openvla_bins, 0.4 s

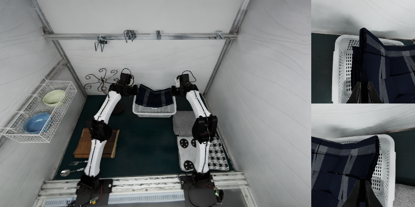R 123 -83 962, -38 0 93, 91 20 37, 9. L -142 -89 958, 35 -1 94, 92 -20 -34, 9. Camera 899, 1 -65 -76

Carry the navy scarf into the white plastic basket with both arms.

127 137 145 123 129 128 0 131 138 147 124 126 130 0
